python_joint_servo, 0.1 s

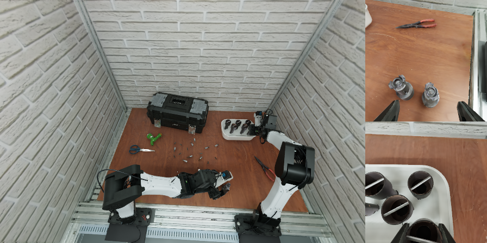R joints -11 112 76 -8 -9 -9, 520 -380 99, 71 1 -70, 2 -100 0, 36. L joints -72 97 50 15 -1 1, 147 -142 124, 28 -81 -52, -95 -32 -1, 63. Camera -93 37 870, 64 5 -77, 6 -100 -1
right.servo_j([-0.188, 1.962, 1.327, -0.147, -0.153, -0.150])
right.gripper.move(0.036)
left.servo_j([-1.252, 1.696, 0.881, 0.268, -0.021, 0.013])
left.gripper.move(0.063)

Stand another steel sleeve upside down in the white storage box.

right.servo_j([-0.193, 1.989, 1.276, -0.097, -0.163, -0.161])
right.gripper.move(0.000)
left.servo_j([-1.256, 1.732, 0.891, 0.236, -0.010, 0.003])
left.gripper.move(0.062)
